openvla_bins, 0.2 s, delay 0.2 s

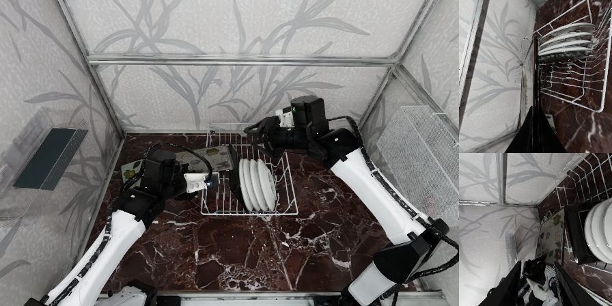R 64 -47 706, -75 -8 65, 43 69 58, 47. L -94 66 751, 47 -18 86, 16 98 12, 7. Camera 882, 1 -64 -77

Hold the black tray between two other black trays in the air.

128 128 128 128 128 128 126 128 128 128 129 128 129 0
